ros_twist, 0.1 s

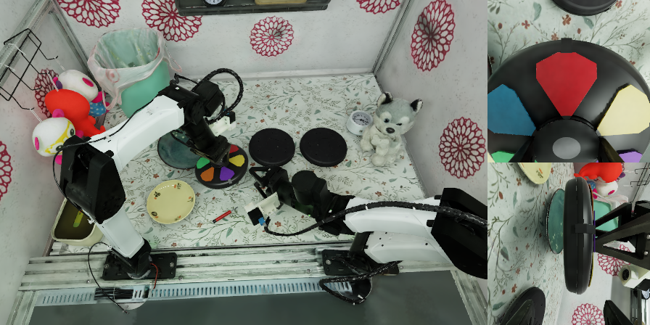R 198 -25 145, 60 75 -28, 17 22 96, 55. L 257 83 156, -2 -28 -96, -58 -78 23, 52. Camera -198 -1 832, 55 1 -84, -1 -100 -2

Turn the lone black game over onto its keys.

right_twist: {linear: {x: -0.015, y: 0.013, z: 0.008}, angular: {x: 0.00, y: 0.00, z: 0.00}}
right_gripper: {position: 0.055}
left_twist: {linear: {x: 0.000, y: 0.000, z: 0.000}, angular: {x: 0.00, y: 0.00, z: 0.00}}
left_gripper: {position: 0.030}
